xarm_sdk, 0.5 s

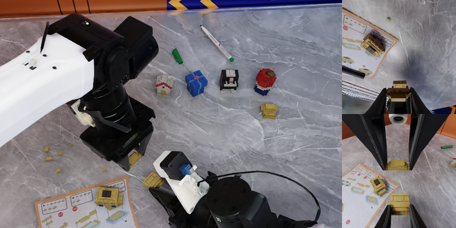R 239 19 86, 58 70 -42, 77 -64 0, 26. L 277 69 122, -14 -19 -97, 75 -66 2, 34. Camera -13 17 703, 54 -2 -84, -1 -100 2
right.set_servo_cartesian([239.0, 18.8, 85.8, 179.8, -65.4, 50.2])
right.set_gripper_position(240)
left.set_servo_cartesian([277.4, 69.3, 122.0, 178.9, 13.5, 48.6])
left.set_gripper_position(313)

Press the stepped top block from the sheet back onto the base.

right.set_servo_cartesian([239.0, 18.9, 86.1, 179.8, -65.5, 50.2])
right.set_gripper_position(0)
left.set_servo_cartesian([265.5, 47.0, 116.5, 181.2, 14.9, 50.0])
left.set_gripper_position(214)
